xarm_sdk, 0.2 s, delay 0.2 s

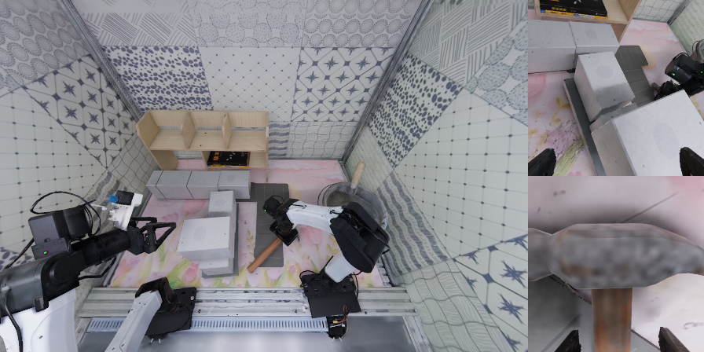R 189 -155 26, -3 -1 -100, -78 -63 3, 54. L 156 228 336, 61 -56 -56, -43 -83 36, 88. Camera -75 -44 804, 63 -6 -78, -10 -100 0
right.set_servo_cartesian([189.5, -155.2, 26.0, 178.2, 0.7, -51.2])
right.set_gripper_position(522)
left.set_servo_cartesian([155.7, 227.9, 336.4, 147.6, -48.3, -1.8])
left.set_gripper_position(847)

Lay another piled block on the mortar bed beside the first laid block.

right.set_servo_cartesian([181.0, -134.1, 85.2, 182.5, 6.3, -47.3])
right.set_gripper_position(850)
left.set_servo_cartesian([155.9, 227.9, 336.2, 147.6, -48.2, -1.8])
left.set_gripper_position(846)
